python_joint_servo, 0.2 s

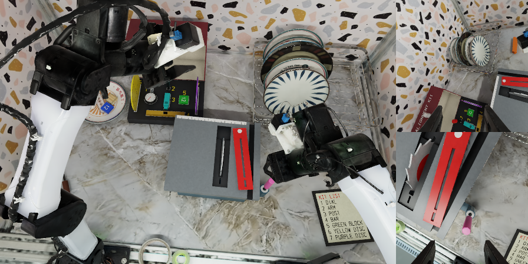R joints 24 79 79 -74 -12 3, 239 -163 209, 18 29 -94, 41 -89 -20, 55. L joints -23 104 138 -68 28 46, 369 72 443, 52 -71 -48, -84 -32 -44, 47. Camera -7 22 887, 43 2 -90, 8 -100 1
right.servo_j([0.418, 1.377, 1.383, -1.300, -0.204, 0.051])
right.gripper.move(0.055)
left.servo_j([-0.393, 1.816, 2.414, -1.183, 0.482, 0.804])
left.gripper.move(0.047)

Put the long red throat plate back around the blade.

right.servo_j([0.625, 1.510, 1.457, -1.197, 0.116, 0.513])
right.gripper.move(0.056)
left.gripper.move(0.048)
